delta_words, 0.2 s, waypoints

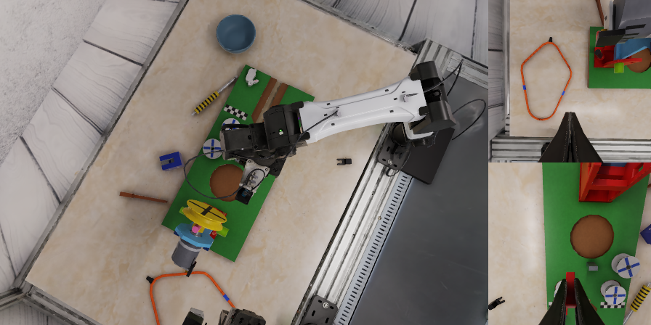R 31 730 81, -13 96 -24, -90 -2 43, 11. L -37 650 -238, -37 91 19, 44 -1 90, 0. Camera 845, 0 99 13, 100 0 0

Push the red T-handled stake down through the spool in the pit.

R left 14 up 28 away 14 tipnear 13 cw 6 tipleft 8 close 11 L right 0 tipaway 0
